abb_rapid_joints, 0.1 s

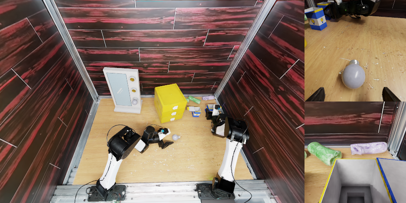R joints -21 142 69 66 -21 -2, 566 -449 41, 99 1 -14, 1 -100 -1, 49. L joints -39 125 49 56 36 13, 314 -77 46, 22 -93 -28, -97 -23 0, 76. Camera -76 60 882, 66 -2 -75, -2 -100 1
T_ROB_R: MoveAbsJ [-20.6,141.6,68.5,65.6,-20.6,-2.1], vmax, fine, tool0;
T_ROB_R: g_MoveTo 49.1;
T_ROB_L: MoveAbsJ [-39.0,125.2,48.8,55.8,36.0,12.9], vmax, fine, tool0;
T_ROB_L: g_MoveTo 75.8;

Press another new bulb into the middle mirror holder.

T_ROB_R: MoveAbsJ [-20.6,141.6,68.5,65.5,-20.4,-2.1], vmax, fine, tool0;
T_ROB_R: g_MoveTo 46.6;
T_ROB_L: g_MoveTo 75.7;
